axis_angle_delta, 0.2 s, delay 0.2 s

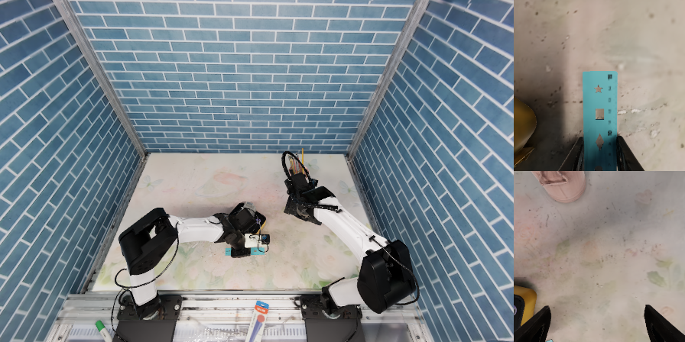R 296 -236 152, 39 -17 -90, -39 -92 1, 87. L 199 -19 14, 1 -35 -94, -100 -2 0, 29. Camera -135 -42 899, 65 -1 -76, -1 -100 1

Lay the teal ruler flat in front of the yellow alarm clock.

right position: 0.0 0.0 0.0; rotation: 0.15 -0.98 0.09 0.1; gripper: 8.8
left position: -0.4 -0.5 0.2; rotation: -0.96 -0.02 -0.28 1.8; gripper: 2.5
